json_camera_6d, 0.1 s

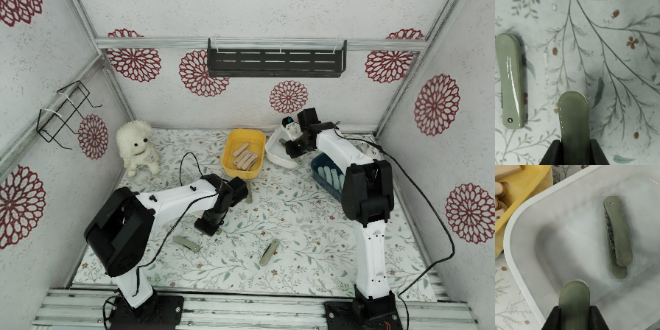R 172 -57 943, -24 18 96, 87 -40 29, 24. L -132 203 792, -28 52 80, 43 -68 60, 22. Camera 792, -1 -63 -77
{"right": {"position": [0.172, -0.057, 0.943], "rotation": [-0.428, -0.902, 0.059, 0.872, -0.395, 0.288], "gripper": 0.024}, "left": {"position": [-0.132, 0.203, 0.792], "rotation": [-0.859, -0.512, 0.031, 0.427, -0.680, 0.596], "gripper": 0.022}}

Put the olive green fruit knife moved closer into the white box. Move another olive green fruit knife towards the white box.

{"right": {"position": [0.164, -0.097, 0.966], "rotation": [-0.428, -0.901, -0.063, 0.842, -0.424, 0.334], "gripper": 0.013}, "left": {"position": [-0.094, 0.197, 0.795], "rotation": [-0.825, -0.563, 0.043, 0.489, -0.675, 0.553], "gripper": 0.012}}
